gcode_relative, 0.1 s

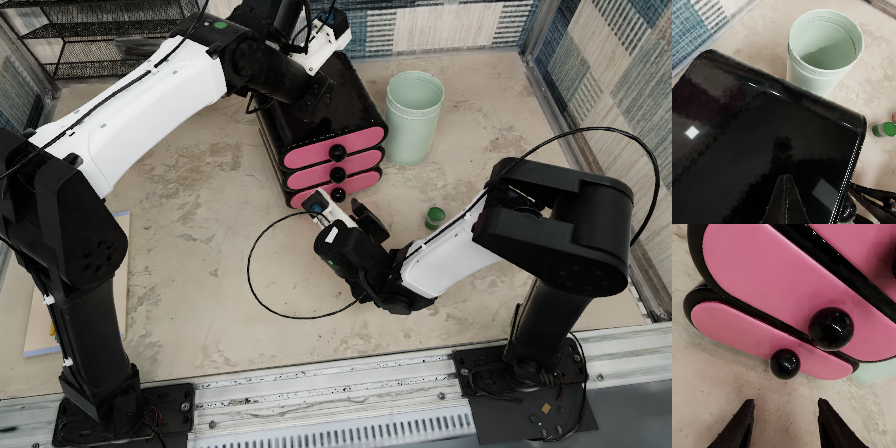R 286 -63 54, 92 7 -38, 28 -80 54, 47. L 402 -39 218, 40 -52 -76, -79 -62 0, 0. Camera -123 0 714, 51 -6 -86, -12 -99 0

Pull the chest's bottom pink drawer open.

T1 G91 G1 X5.1 Y1.3 Z-1.3 A0.1 B-0.1 C0.2 S47.7
T2 G91 G1 X-0.5 Y0.0 Z-4.6
